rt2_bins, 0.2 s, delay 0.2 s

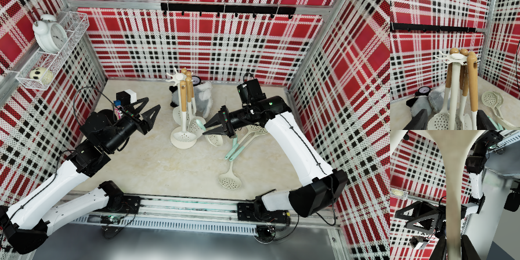R 181 -53 329, -17 91 -38, -90 -31 -31, 14. L 235 132 380, 81 -58 6, -58 -81 4, 54. Camera -196 -35 885, 56 3 -83, 6 -100 1

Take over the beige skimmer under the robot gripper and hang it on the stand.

0 128 128 128 128 128 128 255 117 114 125 125 112 113 106
